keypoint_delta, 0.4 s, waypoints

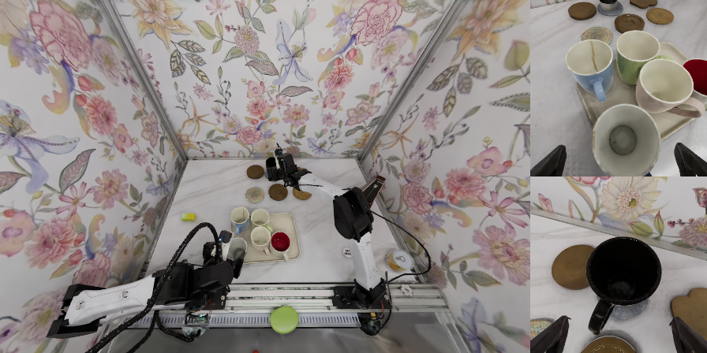R 66 676 613, -24 60 76, 95 -1 31, 94. L -124 653 197, 32 61 72, 92 -1 -39, 94. Camera 793, 0 77 64, 100 0 0

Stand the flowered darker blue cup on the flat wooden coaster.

R511495384471509450457510501 L508508498494494517479495502
